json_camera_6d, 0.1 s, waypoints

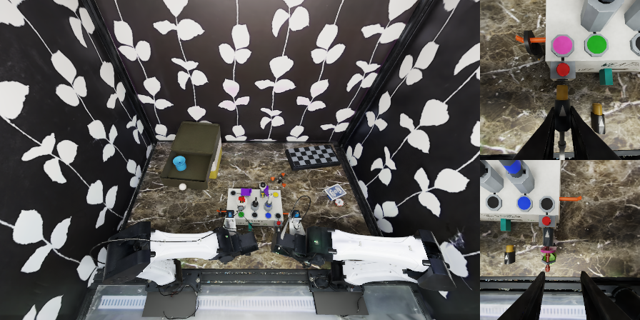R 191 307 736, -2 25 97, 100 1 1, 51. L -41 313 799, -1 14 99, 100 4 0, 22. Camera 886, 1 -63 -77
{"right": {"position": [0.191, 0.307, 0.736], "rotation": [0.006, -0.967, 0.254, 1.000, 0.010, 0.014], "gripper": 0.051}, "left": {"position": [-0.041, 0.313, 0.799], "rotation": [0.043, -0.989, 0.142, 0.999, 0.043, 0.003], "gripper": 0.022}}

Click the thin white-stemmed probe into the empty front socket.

{"right": {"position": [0.191, 0.306, 0.735], "rotation": [0.001, -0.968, 0.253, 1.000, 0.004, 0.012], "gripper": 0.052}, "left": {"position": [-0.040, 0.312, 0.798], "rotation": [0.040, -0.990, 0.138, 0.999, 0.039, -0.012], "gripper": 0.012}}
